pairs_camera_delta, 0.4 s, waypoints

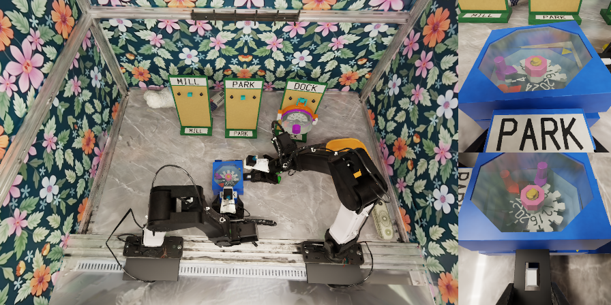R 95 93 1041, -69 37 62, 1 -85 52, 30. L -2 168 1011, 1 -62 79, 100 2 0, 66. Camera 990, 0 -51 -86

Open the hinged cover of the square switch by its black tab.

R: position x=-30 y=-39 z=-61 rotation rx=+0.2 ry=+0.3 rz=+0.6 grip=-3 | L: position x=+0 y=+0 z=+0 grip=-41
